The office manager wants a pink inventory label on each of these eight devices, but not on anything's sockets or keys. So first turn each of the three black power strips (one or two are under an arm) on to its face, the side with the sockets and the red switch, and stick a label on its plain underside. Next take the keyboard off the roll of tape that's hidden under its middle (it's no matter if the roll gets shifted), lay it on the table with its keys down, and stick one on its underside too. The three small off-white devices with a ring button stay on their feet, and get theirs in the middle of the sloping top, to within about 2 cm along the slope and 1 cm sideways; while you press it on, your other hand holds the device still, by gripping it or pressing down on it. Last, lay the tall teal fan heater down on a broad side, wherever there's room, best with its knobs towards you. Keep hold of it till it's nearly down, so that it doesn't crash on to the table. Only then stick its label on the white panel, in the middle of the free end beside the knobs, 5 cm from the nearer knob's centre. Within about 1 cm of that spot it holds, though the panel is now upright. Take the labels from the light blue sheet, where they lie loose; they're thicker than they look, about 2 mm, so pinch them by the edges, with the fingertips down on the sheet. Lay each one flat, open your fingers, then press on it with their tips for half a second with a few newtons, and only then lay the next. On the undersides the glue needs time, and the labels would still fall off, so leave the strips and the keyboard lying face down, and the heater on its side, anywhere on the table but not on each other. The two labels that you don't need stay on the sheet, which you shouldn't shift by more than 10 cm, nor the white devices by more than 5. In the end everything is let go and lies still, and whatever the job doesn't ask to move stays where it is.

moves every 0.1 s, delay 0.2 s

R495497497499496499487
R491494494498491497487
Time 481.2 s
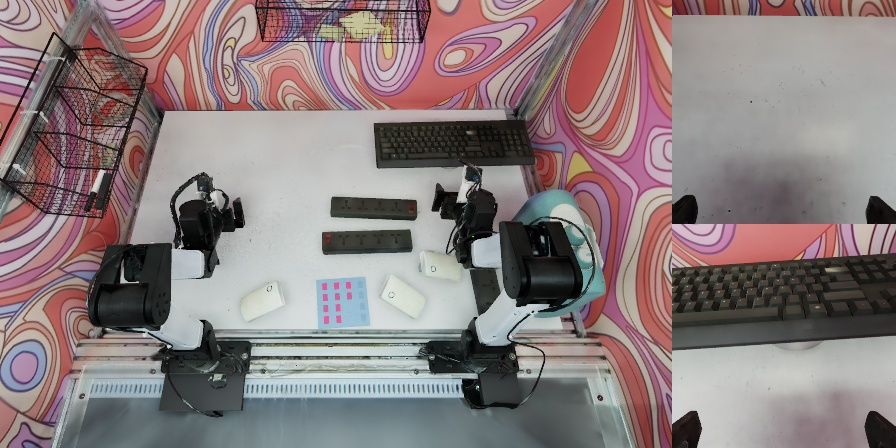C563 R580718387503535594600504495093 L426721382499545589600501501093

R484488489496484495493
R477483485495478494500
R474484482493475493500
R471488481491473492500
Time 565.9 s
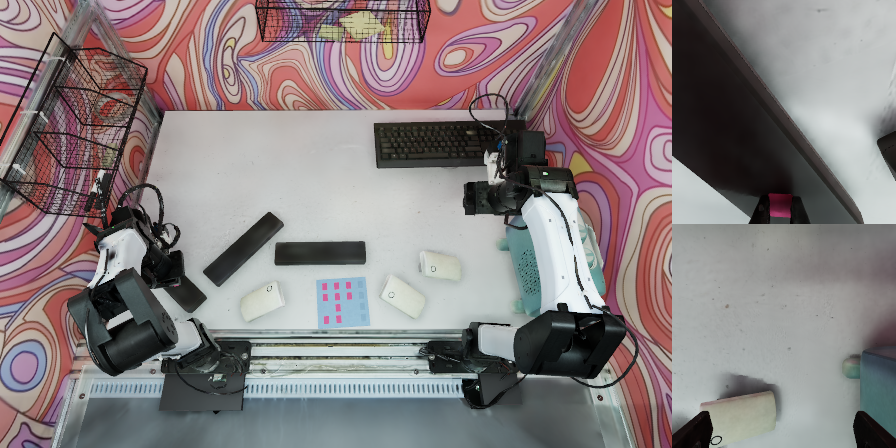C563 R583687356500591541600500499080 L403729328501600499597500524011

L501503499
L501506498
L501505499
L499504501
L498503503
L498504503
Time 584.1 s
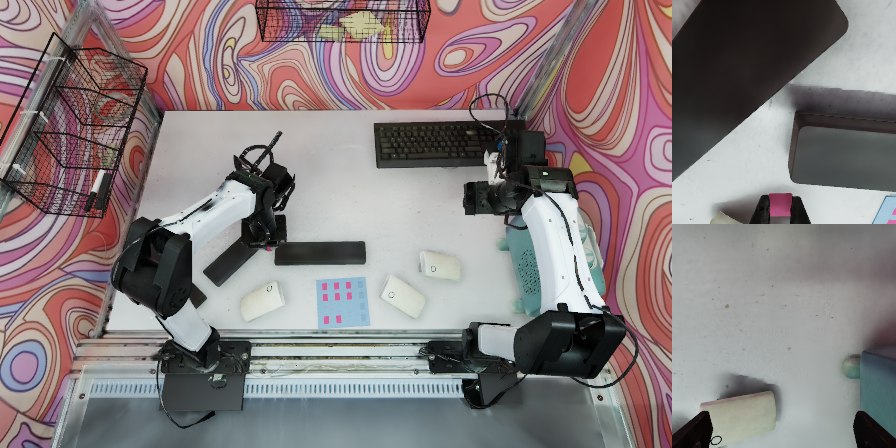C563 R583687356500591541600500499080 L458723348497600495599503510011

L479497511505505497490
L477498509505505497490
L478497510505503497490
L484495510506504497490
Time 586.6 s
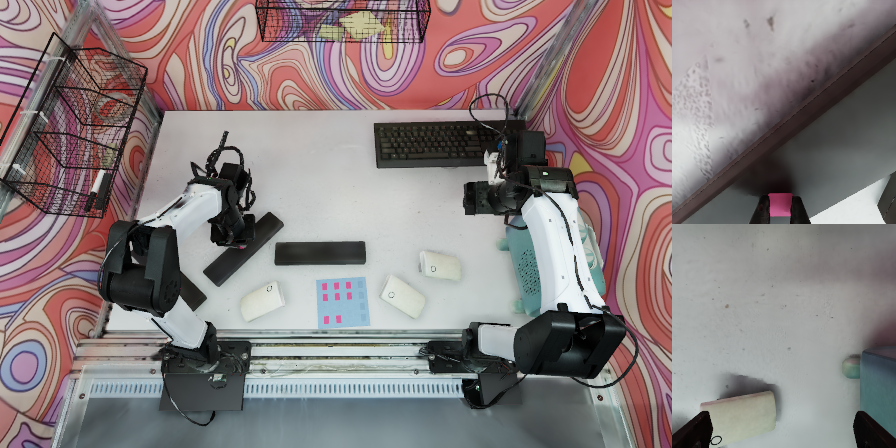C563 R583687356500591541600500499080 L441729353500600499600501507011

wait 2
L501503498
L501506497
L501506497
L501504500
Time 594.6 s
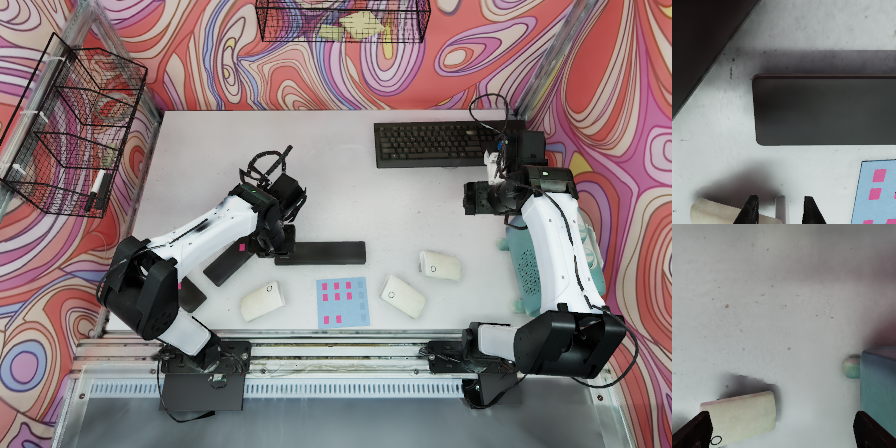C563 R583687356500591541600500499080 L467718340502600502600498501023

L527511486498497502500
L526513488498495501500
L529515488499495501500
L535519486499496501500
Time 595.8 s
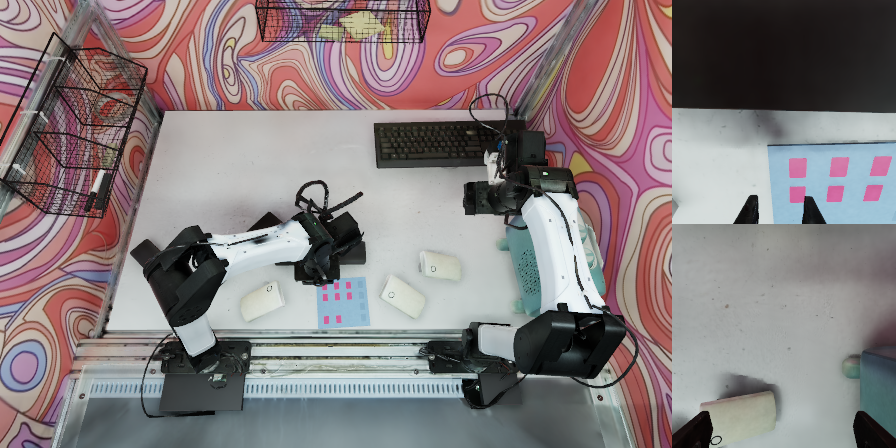C563 R583687356500591541600500499080 L491730328500600500600500503023

L503515498
L501516496
L500517495498499502500
L498518494497499503500
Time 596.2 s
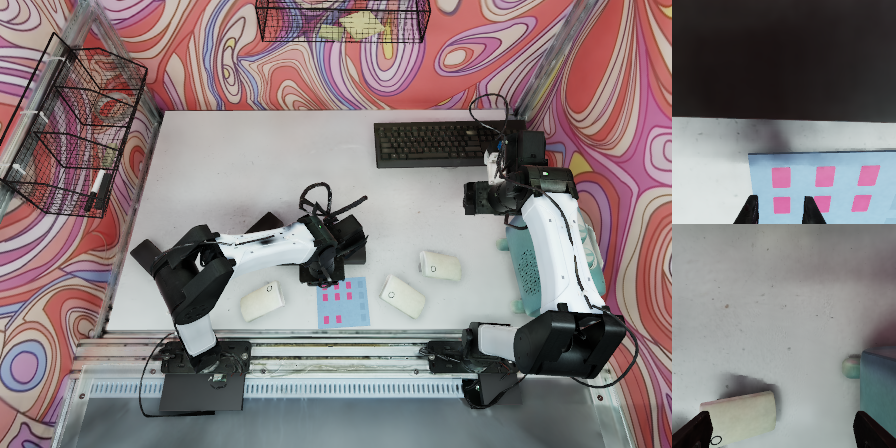C563 R583687356500591541600500499080 L494732328502600501600498504023

L496517493497499503500
L495515493497499504500
L494512492497499504500
L494511493497500504500
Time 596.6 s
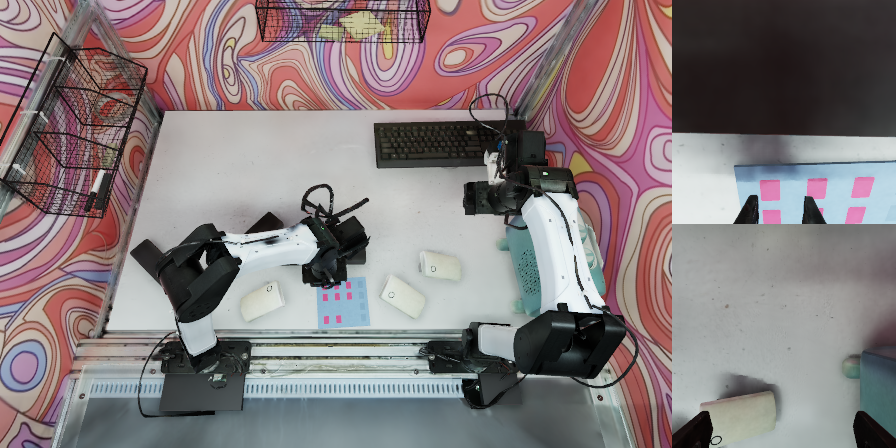C563 R583687356500591541600500499080 L495734328503600501600497504023

L493511493497500504500
L493511493497500504500
L494509494498500504500
L496505495
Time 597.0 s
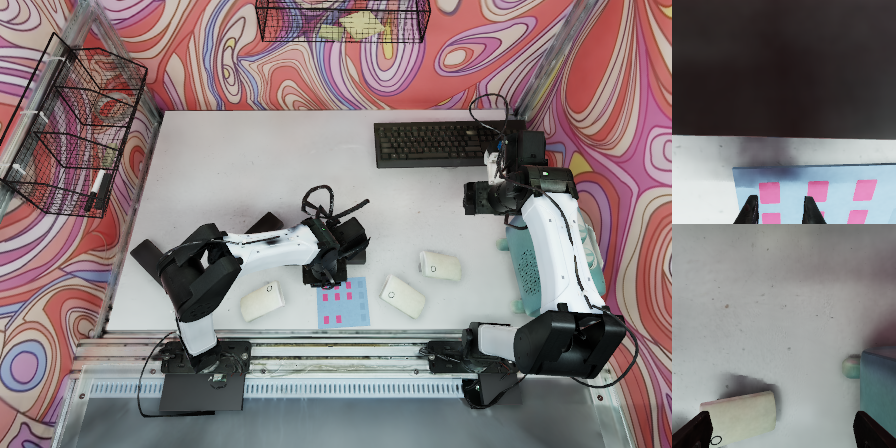C563 R583687356500591541600500499080 L495735328502600501600498504023

L498502498
L497501499
L497500500
L498500500
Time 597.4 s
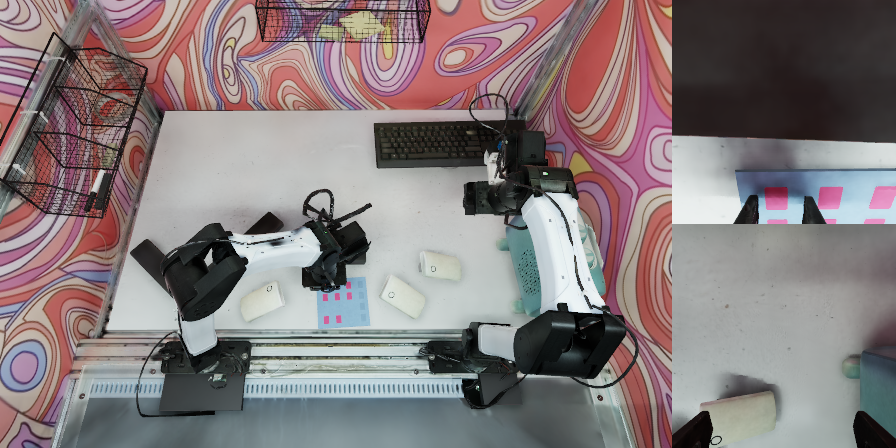C563 R583687356500591541600500499080 L494737327500600499600500504023

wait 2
L497501501
L495504501
L496506500
L499506501
L499505501
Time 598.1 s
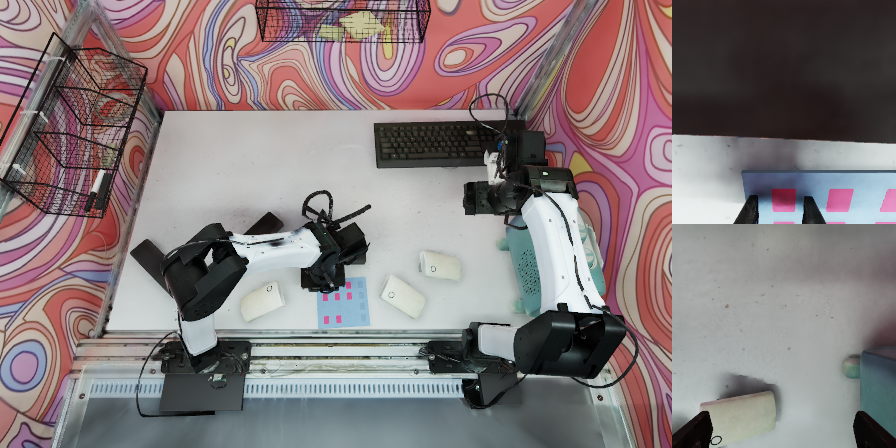C563 R583687356500591541600500499080 L493737326499600499600501504023

L499504501
L499503501
L499502501
L499501501
hold
L499500501500500499492
L499500501500500499492
L499500501500500500495
L498500500
L498500500
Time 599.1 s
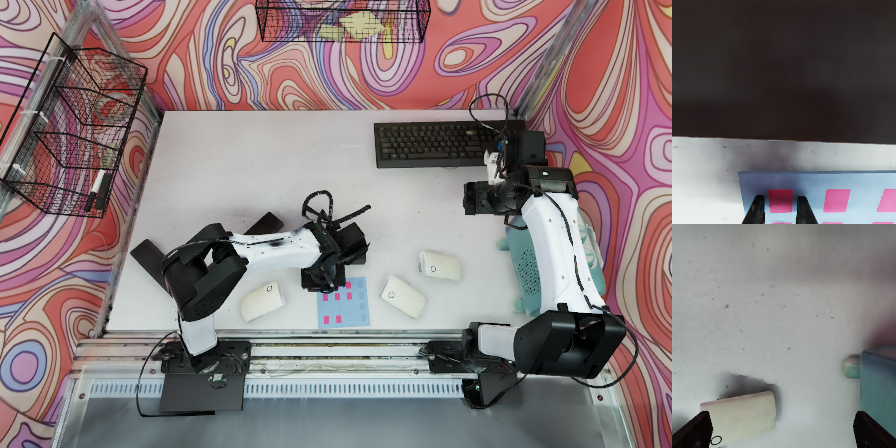C563 R583687356500591541600500499080 L493737326500600499600500504017

L498500500
L498500500500500500484
L498500500500500500484
L498500500500500500491
L498500500500500500490
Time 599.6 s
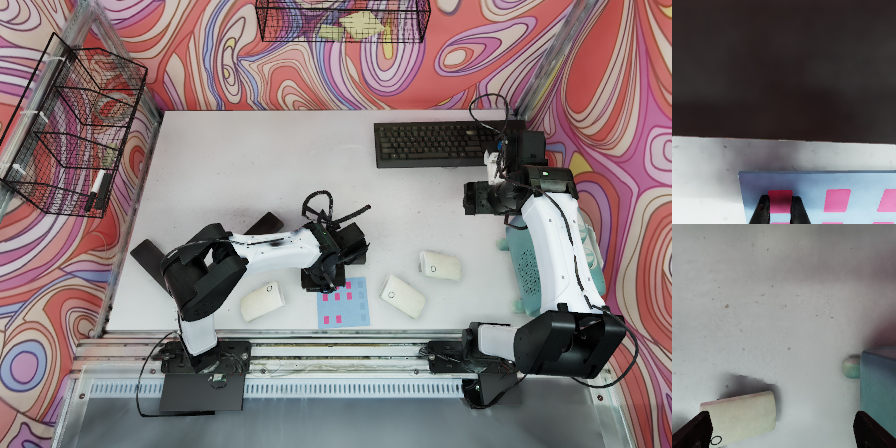C563 R583687356500591541600500499080 L493737326500600499600500504011

L498500500500500500490
L498500500
hold
hold
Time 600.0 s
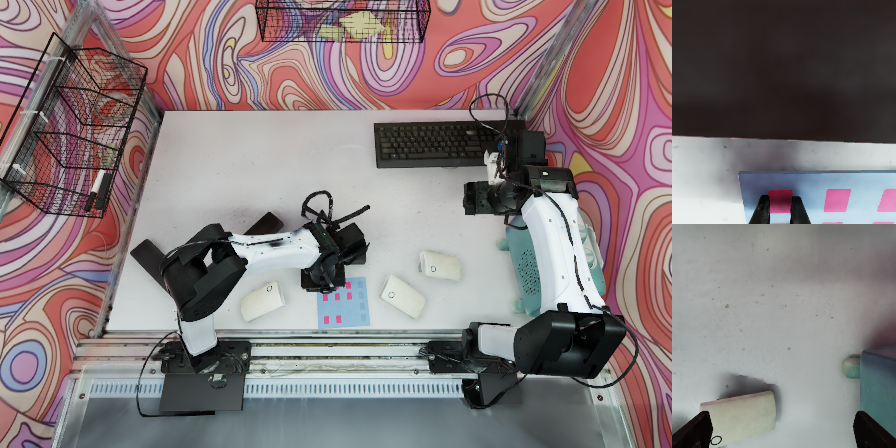C563 R583687356500591541600500499080 L493737326500600499600500504011

hold
L500500500
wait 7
L500490501
L500481502
L501468516500501500490
L507456533502503497490
L509460543503505496490
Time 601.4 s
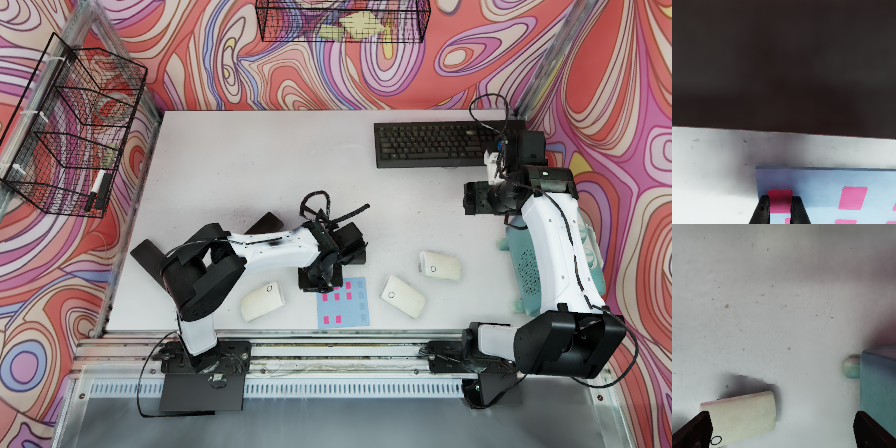C563 R583687356500591541600500499080 L491736326496600497600504505011

L505474539502506497490
L501489529500507500490
L500496522499507501490
L504495520501506499490
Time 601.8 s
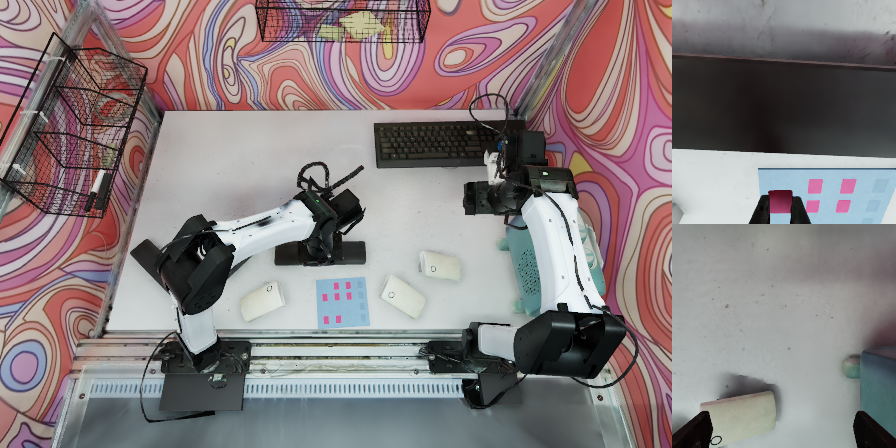C563 R583687356500591541600500499080 L492725338500600499600500505011

L507497517502505498490
L508500515502505497490
L509504513502504498490
L509505513503503497490
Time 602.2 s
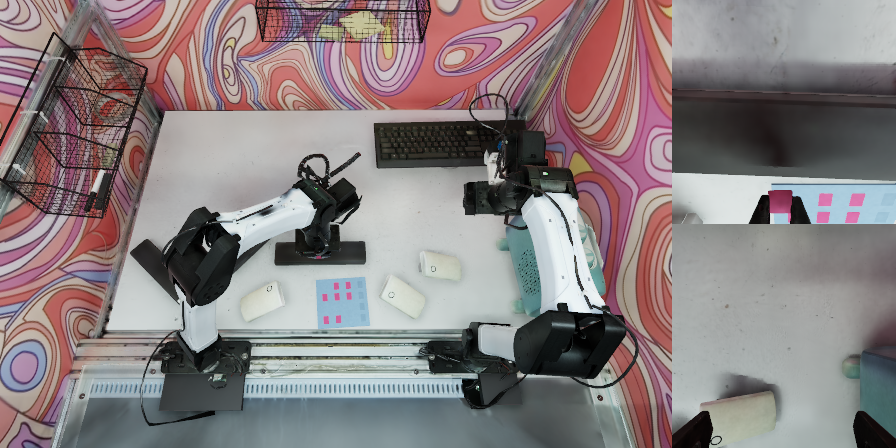C563 R583687356500591541600500499080 L490725343497600497600503502011

L511504514503503496490
L511503515504503496490
L511503514504502496490
L513501513504502496490
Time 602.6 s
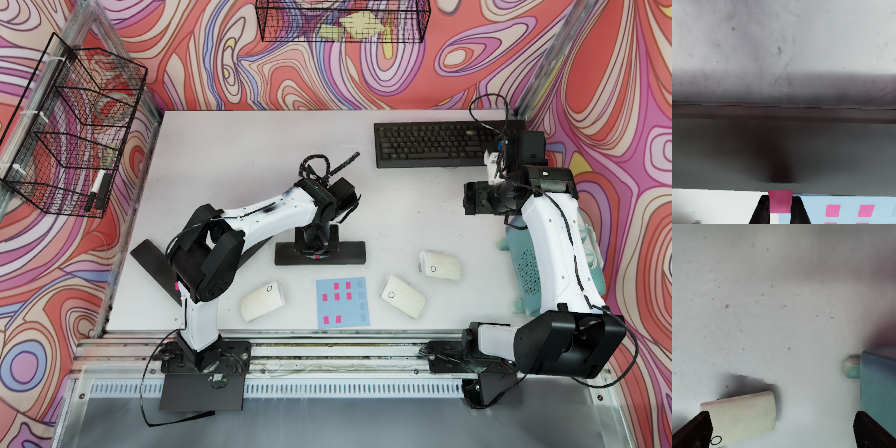C563 R583687356500591541600500499080 L489728344496600495600504501011

L513499512504502496490
L513499511504502496490
L513498511505502495490
L513497511505502495490
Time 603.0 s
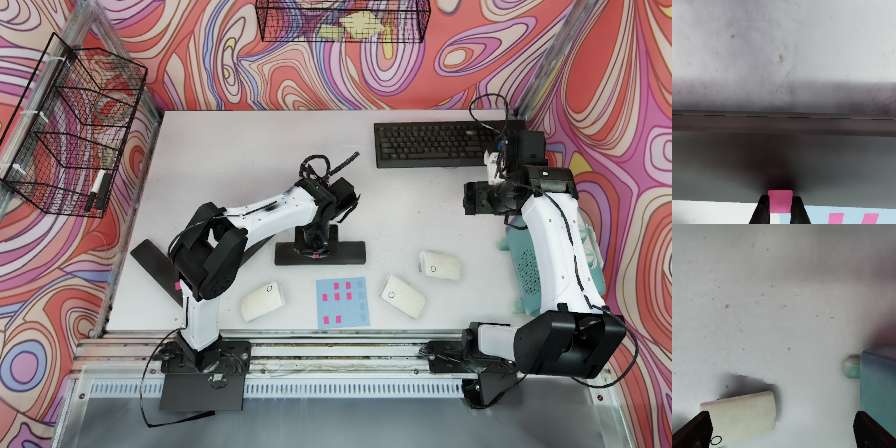C563 R583687356500591541600500499080 L489729344495600495600505500011

L513497511505501496490
L511497509504501496490
L508497506503501497490
L504499503
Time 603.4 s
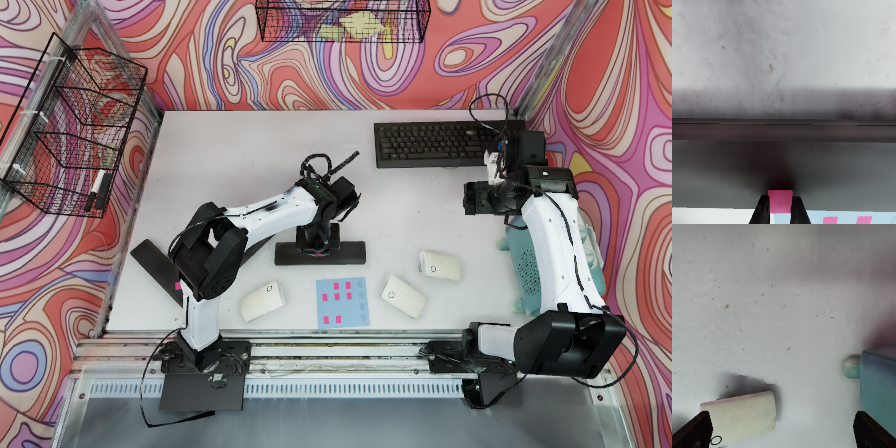C563 R583687356500591541600500499080 L491729346498600497600502499011

L502500500
hold
hold
hold
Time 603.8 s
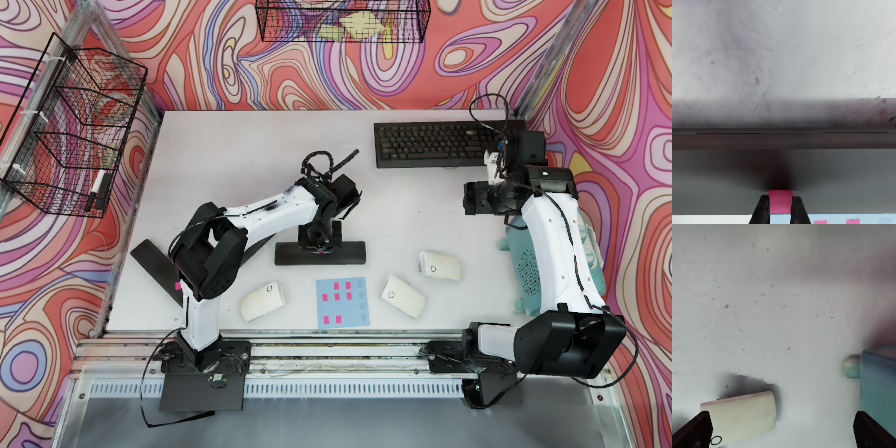C563 R583687356500591541600500499080 L492728347500600499600500499011

hold
L499502499
L498505497
L498506497
L497507497
L496507496
L497507496
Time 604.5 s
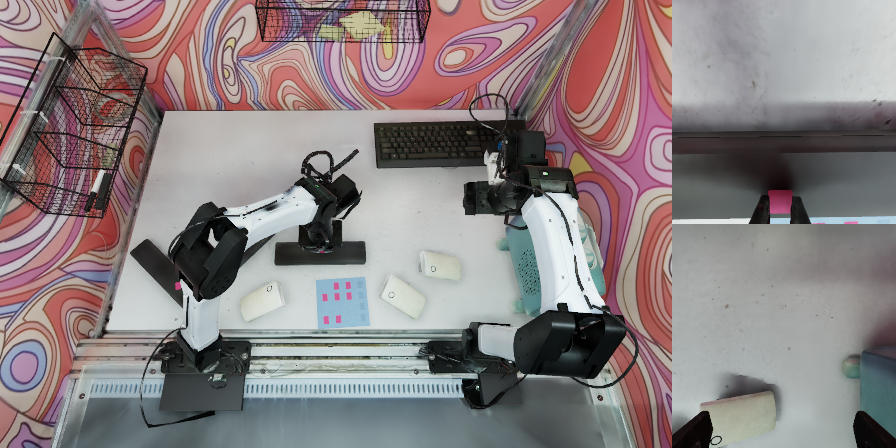C563 R583687356500591541600500499080 L492729348501600500600499499011

L496508496
L496509496
L496510496
L496510495
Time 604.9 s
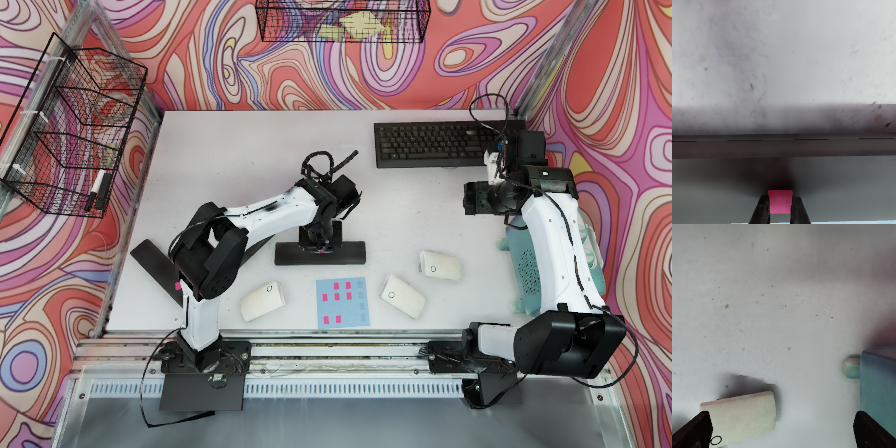C563 R583687356500591541600500499080 L493729348501600500600499499011

L496511495
L495511495
L496511496
L500500500500500500490
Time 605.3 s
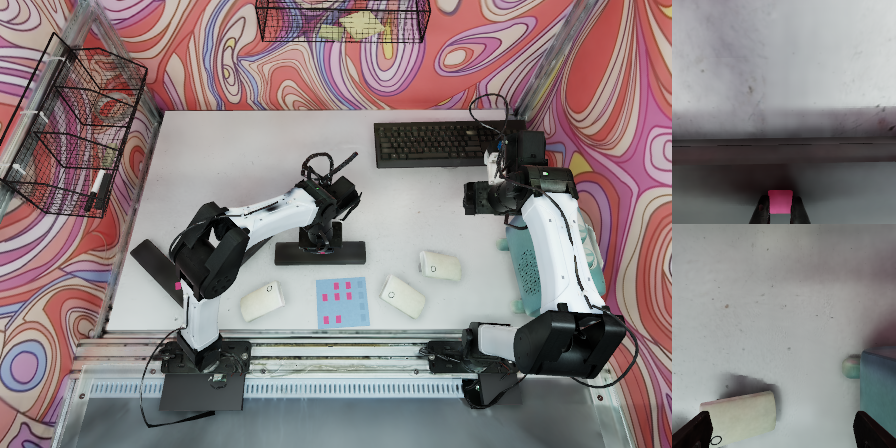C563 R583687356500591541600500499080 L493731348501600500600499499011

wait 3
L500500500500500500514
L500500500500500500511
L500500500500500500509
hold
hold
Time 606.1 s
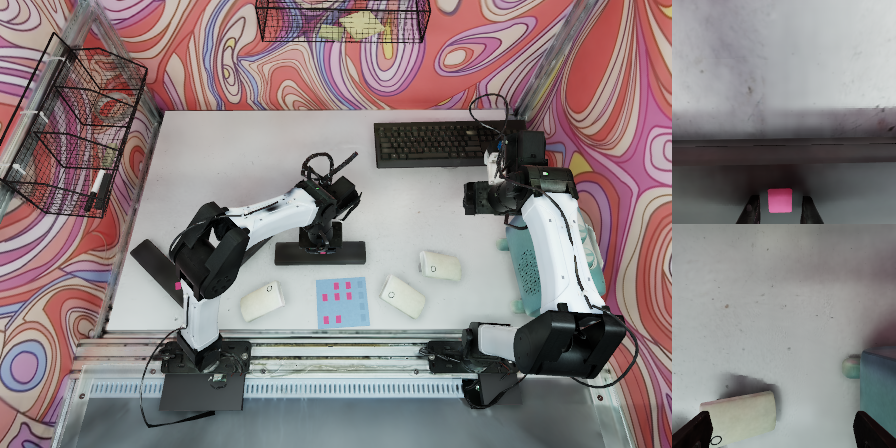C563 R583687356500591541600500499080 L493731348501600501600499499022

hold
L500495500
L500490500
L500491500
L499493499
L498495498
L498496498
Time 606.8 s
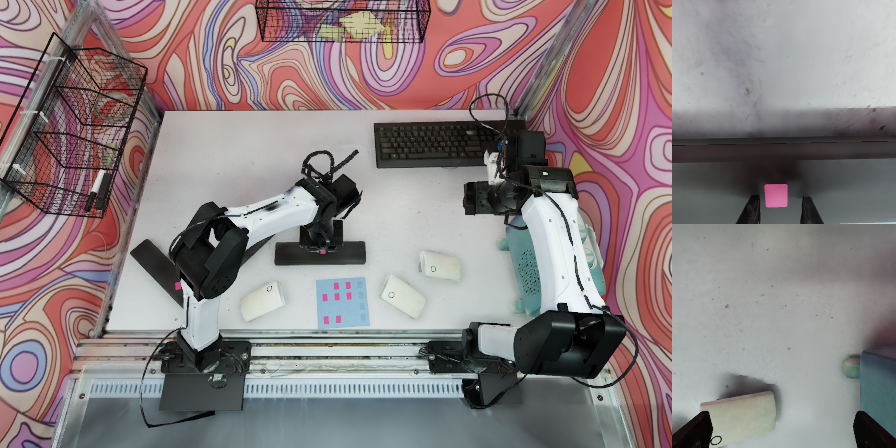C563 R583687356500591541600500499080 L493729349502600501600498499022

L498496499
L499496499
L499496499
L500496500
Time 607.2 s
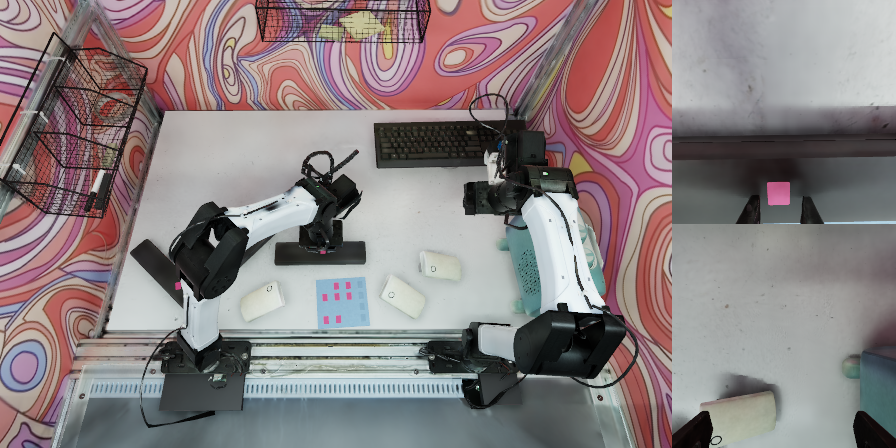C563 R583687356500591541600500499080 L493729348501600500600499499022

L500496500
L500497501
L500497500
L500497500
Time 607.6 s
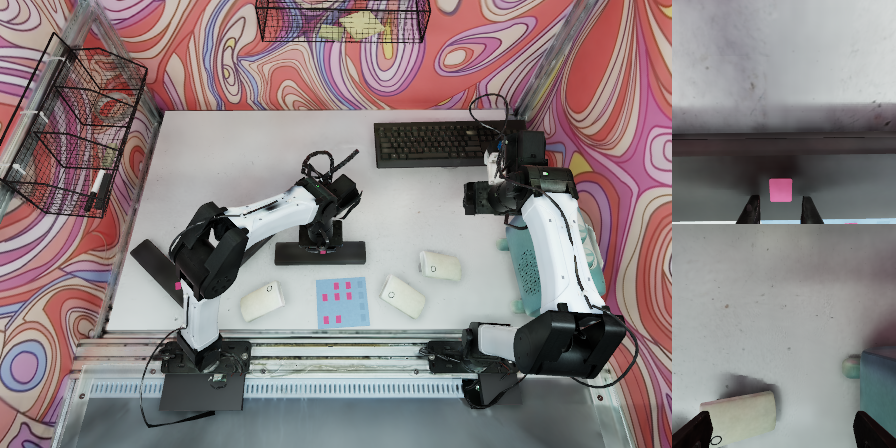C563 R583687356500591541600500499080 L493729348501600500600499499022

L500497500
L500498501
hold
hold
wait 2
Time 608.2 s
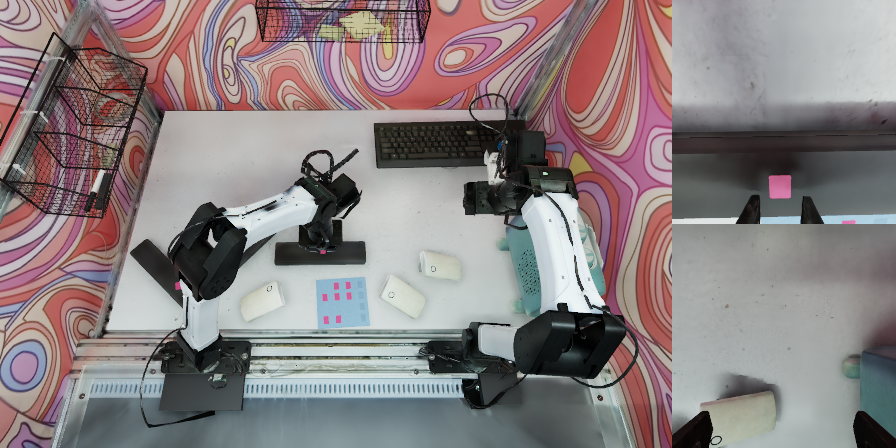C563 R583687356500591541600500499080 L493728348501600500600499499022

L500500500500500500479
L500502500500500500479
L500502500500500500494
hold
hold
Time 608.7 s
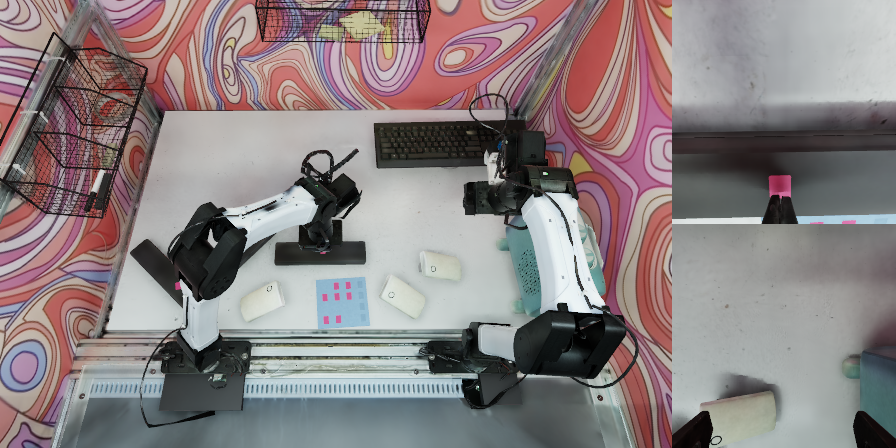C563 R583687356500591541600500499080 L493728348501600500600499499000

hold
L500509500
L499514501
L497518501
L497517500
L499515500
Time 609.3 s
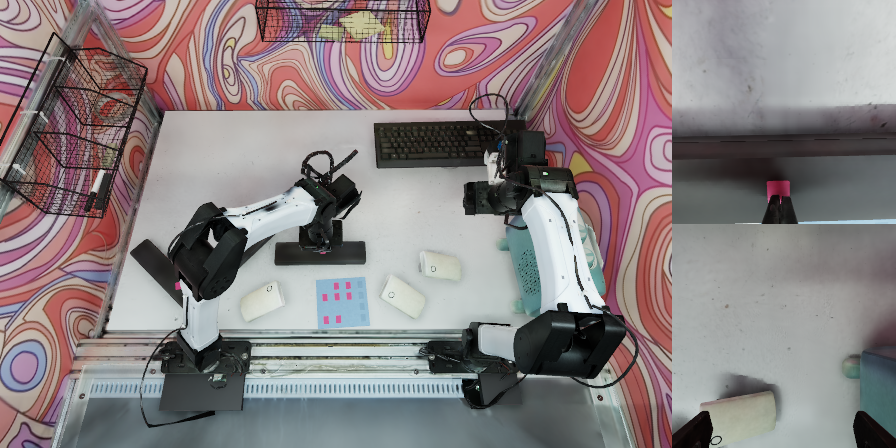C563 R583687356500591541600500499080 L493729348502600501600498499000

L498514499
L498514499
L498514499
L498515499
L498515499
L498515499
L498515499
L498515499
L498515499
L498514499
L498514499
L498515499
L498515499
L498515499
L498514499
L500500500500500500500
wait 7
R500505511503497498494 L501496501
R500510522505493496494 L500491500
R500516535509488494500 L499484501
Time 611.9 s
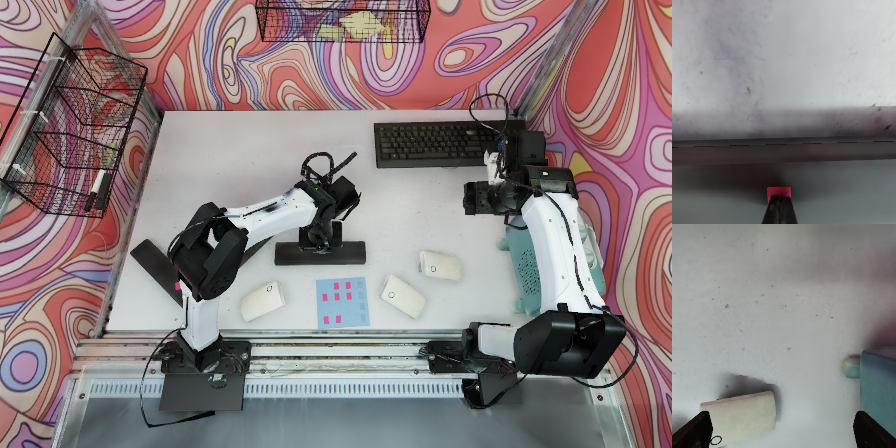C563 R583687356500591541600500499079 L493730348502600501600498498000

R501521543510486492500 L497478501
R500517542511486492500 L496477501
R500514545513485490500 L491476500501500501500
R499513547515483489500 L487477500501500501500
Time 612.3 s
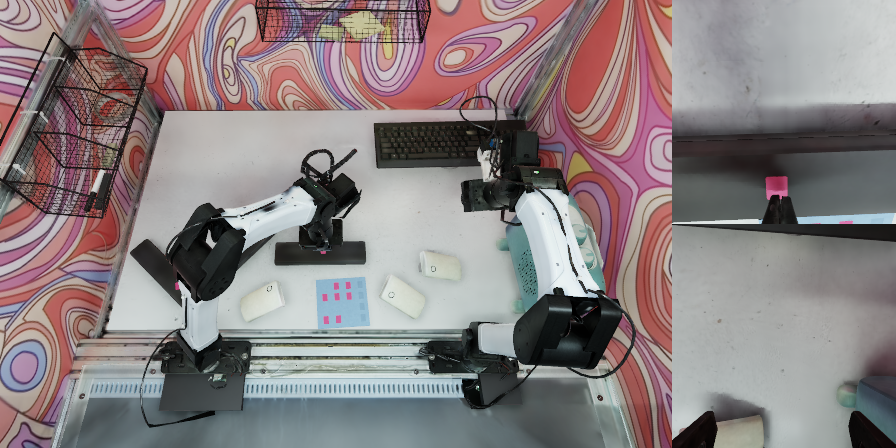C563 R584693364501589545600495508075 L493727349503600502600497498000

R498512541514485490500 L486481500
R497514542514484489500 L483479502502500502500
R495514545516482487500 L480478502503500502500
R495509537514485490500 L483482502
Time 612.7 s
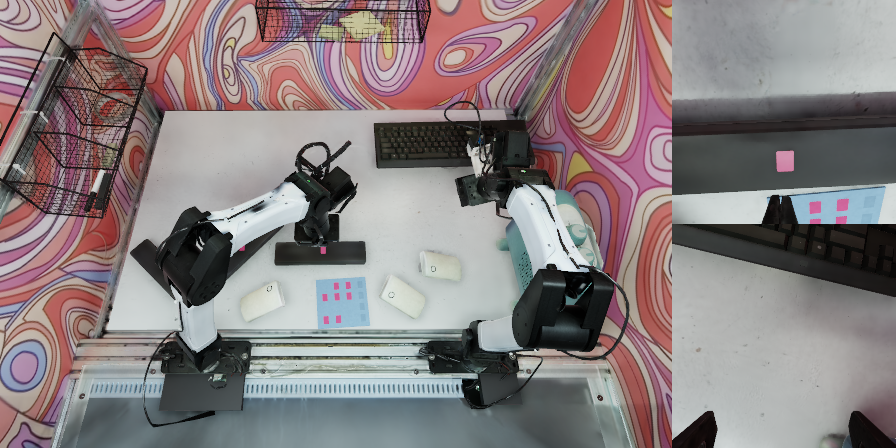C563 R585699375502584554597485520075 L491721349504600504600496497000

R495511536514485488500 L478481502503500502500
R494510538516484487500 L474482502502501503500
R493514541518482484500 L468481502503501503500
R493517540518481483500 L464481501504501503500
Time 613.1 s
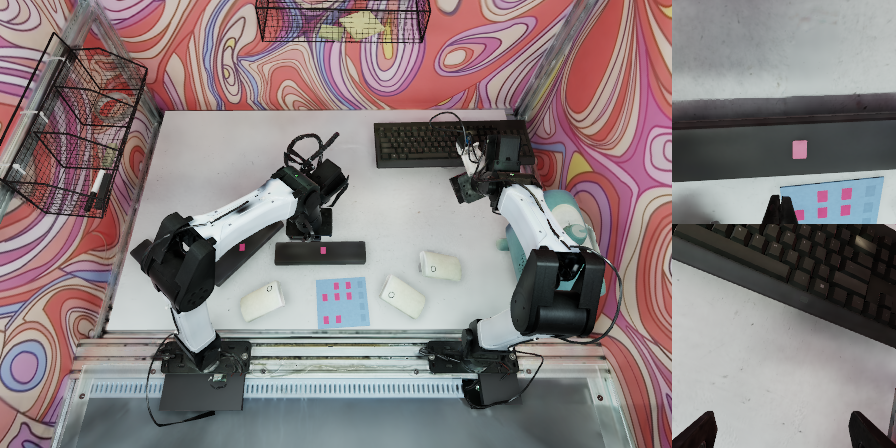C563 R585704384502578563591473531075 L487714351505599509600495497000

R493513537520481481500 L462481500504502504500
R492507536522482481500 L462481500504502504500
R491504533523482480500 L463481501504503504500
R491502531523483479500 L463482501504503504500
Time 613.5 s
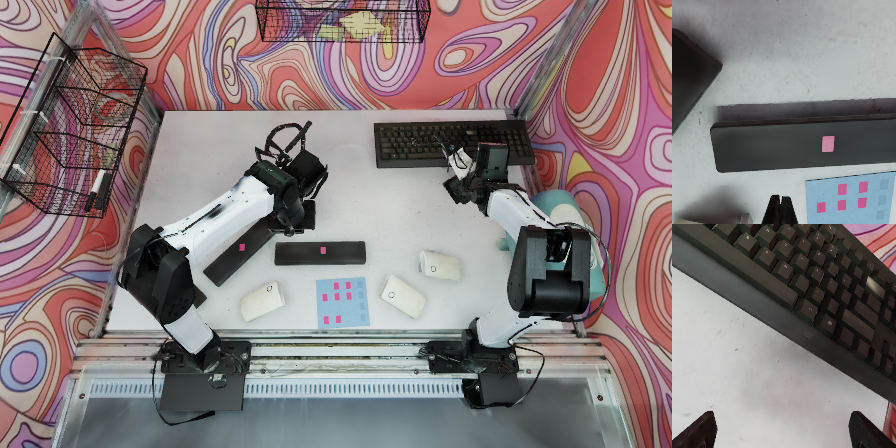C563 R584713393502570572579455541075 L478707353506599515600495497000

R491500526522484479500 L463482501504503504500
R490498522522484478500 L463482501504503503500
R490496517523485478500 L464482501504503503500
R490495514523486478500 L465482500504503503500
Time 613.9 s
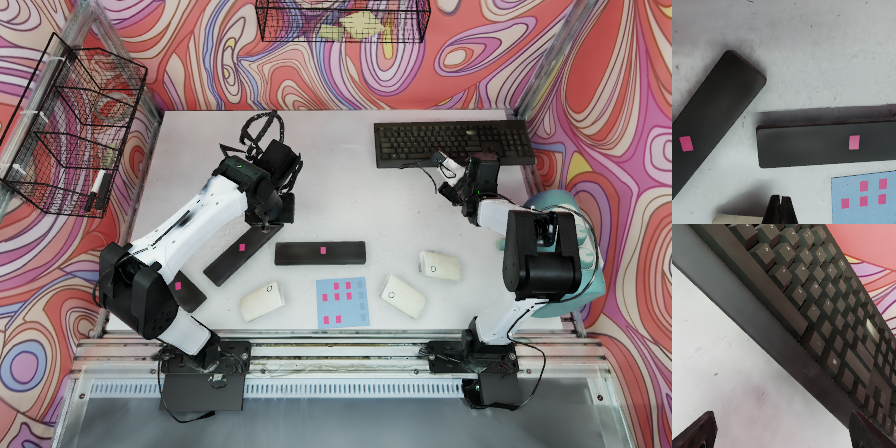C563 R583719399502558582562435544075 L467699355505597522600496495000

R490493509523487477500 L466482500504504503500
R490489507523488477500 L466482501504504503500
R490486503524489477500 L466481502504504503500
R490484500524490476500 L468480503505504502500
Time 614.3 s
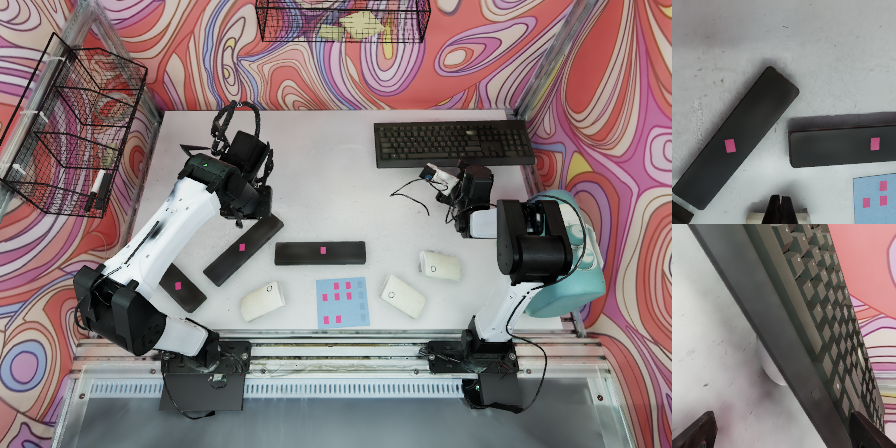C563 R581722401501545589540418540075 L456692357505596529600496494000

R492483500519493483500 L480485502503504501500
R492482499518494484500 L484483503504504500500
R493482499518495485500 L486484503504504500500
R492488496516495485500 L484483503504503499500
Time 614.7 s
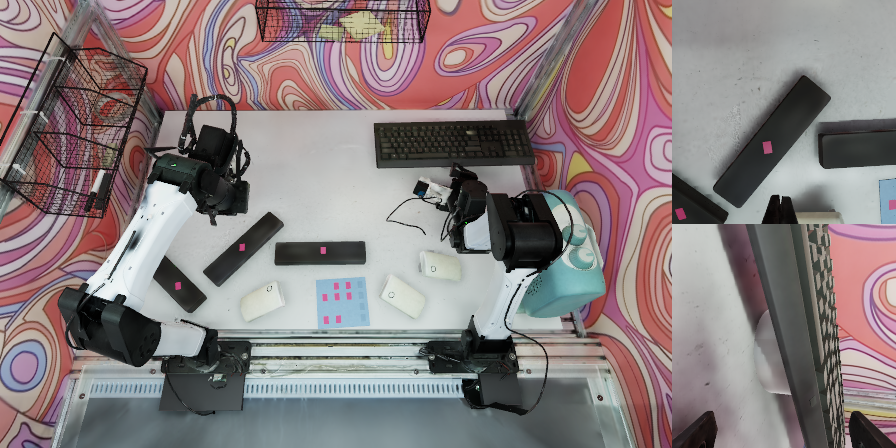C563 R580723400501531595520407530075 L446687358503594534600500493000

R493493496511496489500 L490486502503503499500
R494493501510497492500 L494488502502503498500
R494493505509498495500 L495490502502503498500
R494499506507498496500 L494490503502502498500
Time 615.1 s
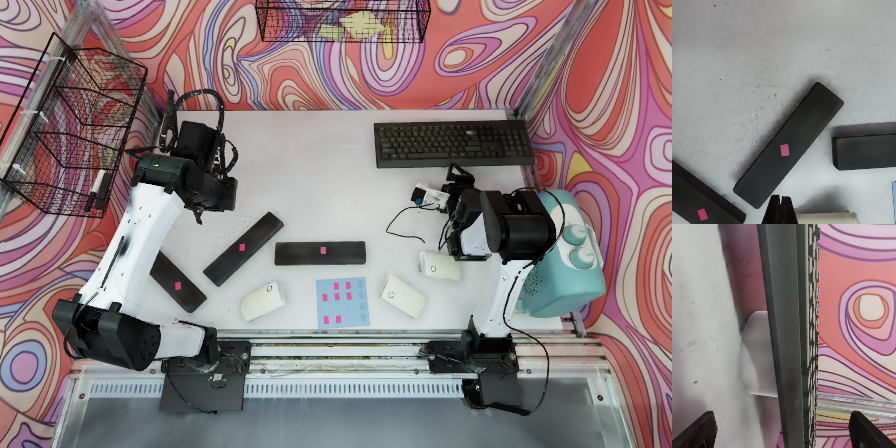C563 R579721400500521598507402521075 L441683359502593537600501492000

R494499507506498497500 L495489503502502498500
R495496508506498497500 L496489503503502498500
R495496507506498497500 L496490502502502498500
R495497507505498498500 L496491502502502498500
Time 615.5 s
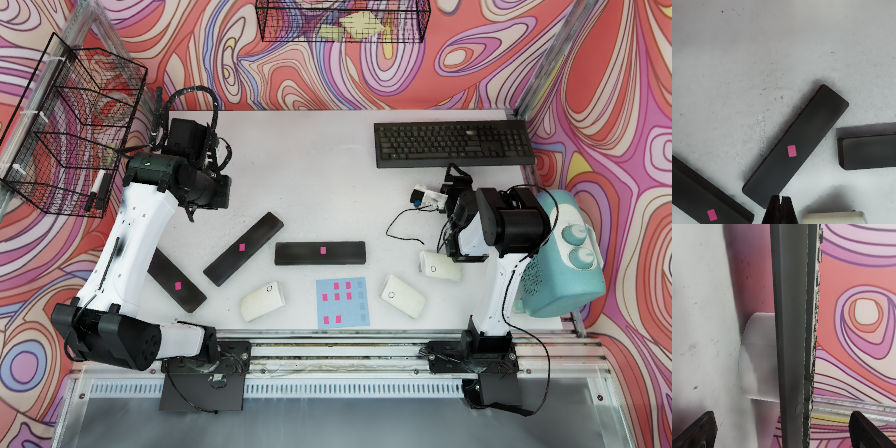C563 R579723401500518598503402518075 L438681359502592538600502491000

R495498505505498498500 L497491502502502497500
R495497504504499499500 L500493502502502497500
R495496502504499499500 L502494501502501497500
R495495502504499500500 L504495501501501497500
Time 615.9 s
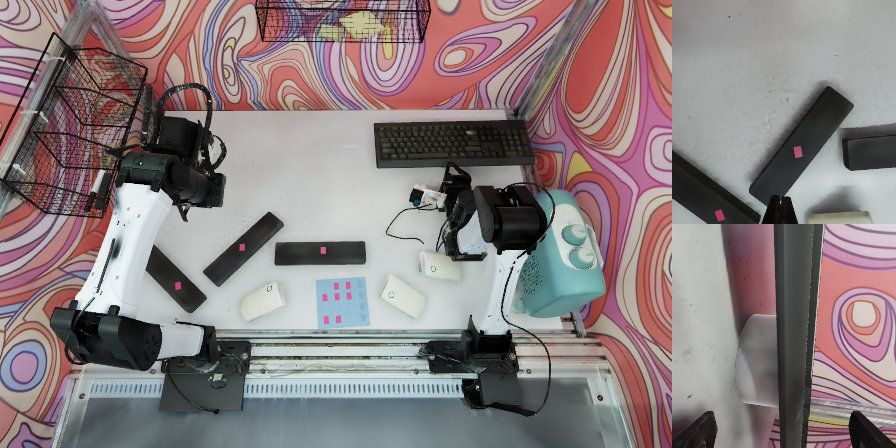C563 R579724402500517599501401517075 L436680360502592539600502491000

R495496502504498500500 L503495502
R495496502503498500500 L503496502
R496497501 L503496502
R496497501 L503497502
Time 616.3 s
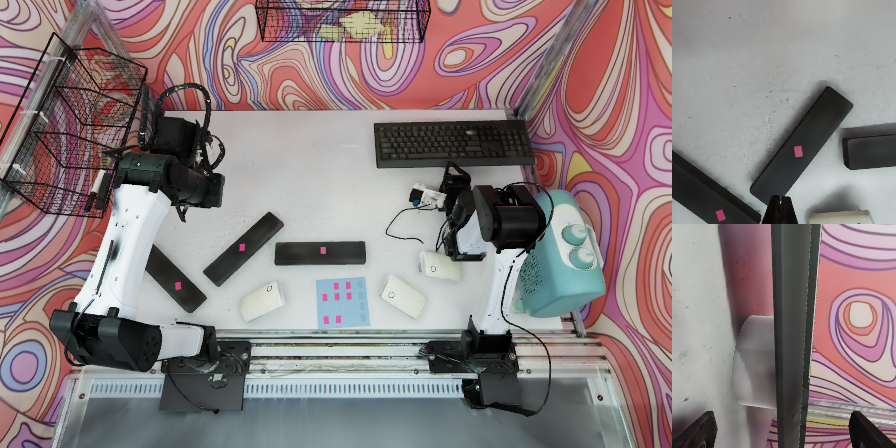C563 R579723403500515599500401515075 L436679359502592540599502490000

R497498501 L502499502
hold
hold
L500502501
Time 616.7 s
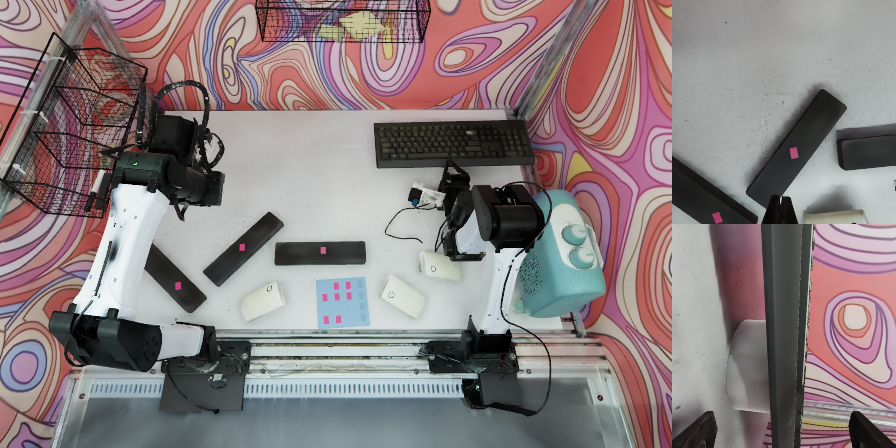C563 R578722403499513599500401513075 L436678360505591541599500490000

L500502501
L500502501
hold
hold
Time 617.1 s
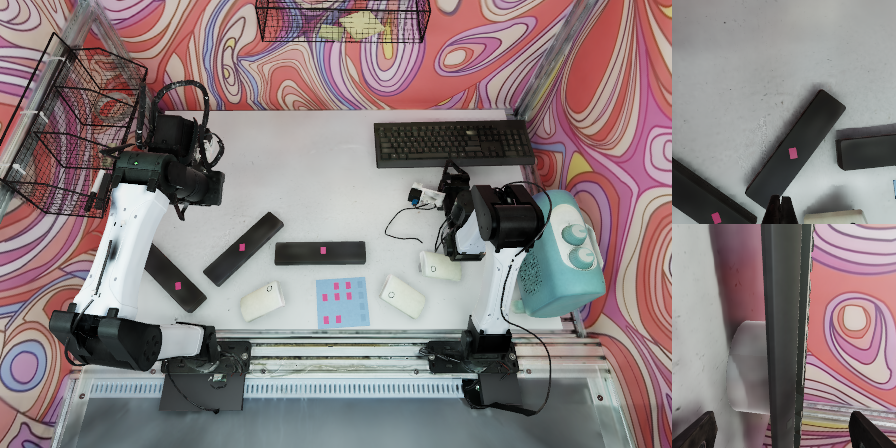C563 R578722403498513599500401513075 L436678360505591540599499490000

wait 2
R500501503
R500501507
R500501513
R500503517
R499505517498501500500
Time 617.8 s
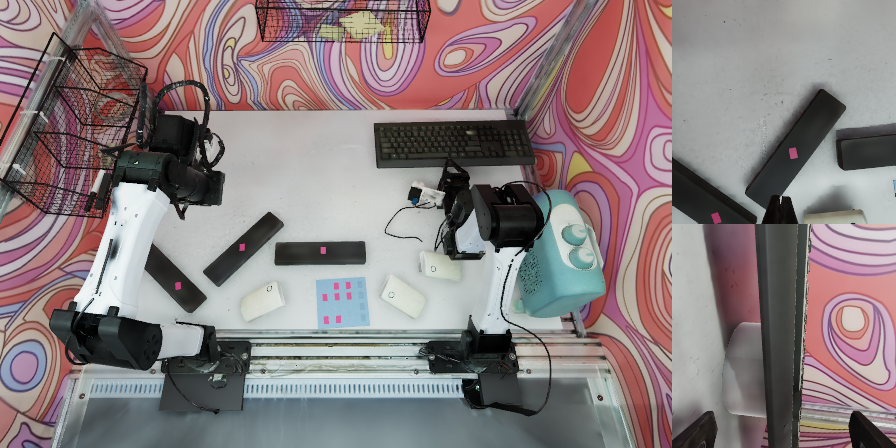C563 R578722405498512599500401512075 L436678360505591540599499490000

R499507515497501500500
R500508511497501500500
R501508509497502500500
R501508508497502500500
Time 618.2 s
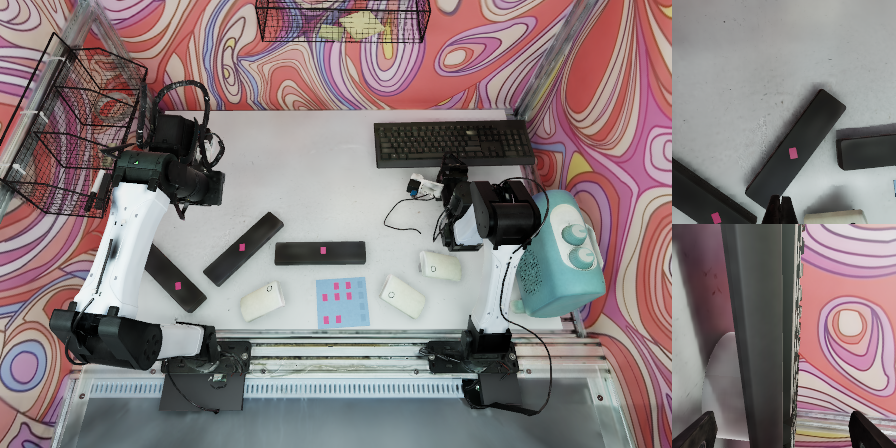C563 R577721410498510599500401510075 L436678360505591540599499490000

R501506509497502500500
R501505509497502500500
R502505507497502500500
R502508503497502500481
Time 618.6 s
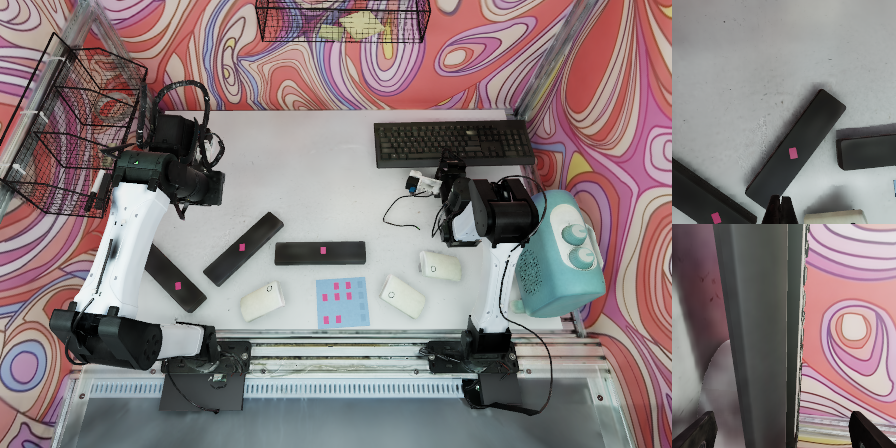C563 R577722413497511599500401511075 L436678360505591540599499490000

R502511501497502500481
R502510500497502500491
R503506500
R503502500
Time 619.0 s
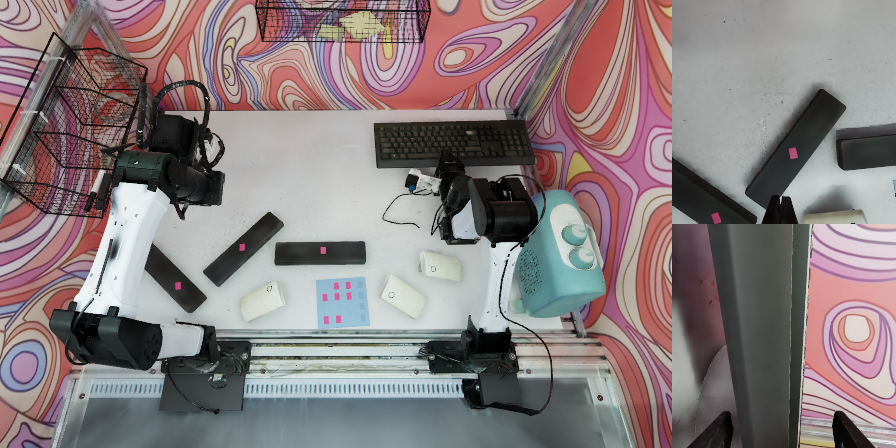C563 R577723414497512599500401512057 L436678360505591540599499490000

R503501500
R502501501
R502501501
hold
hold
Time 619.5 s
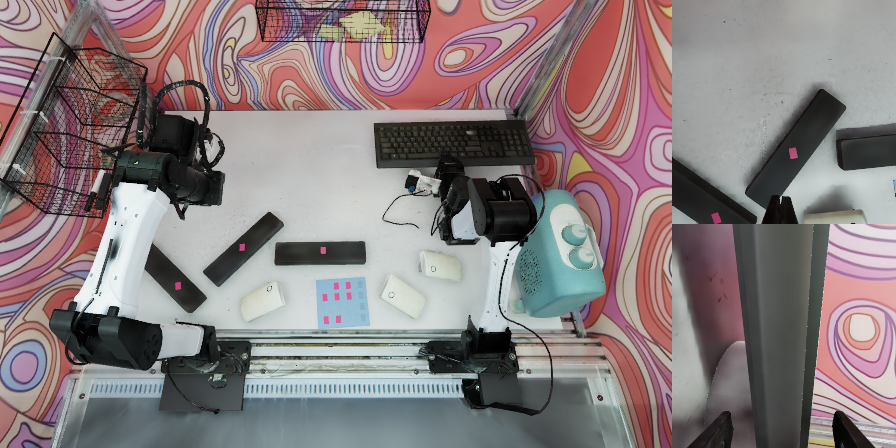C563 R577724414498513599500401513057 L436678360505591540599499490000

hold
hold
hold
hold
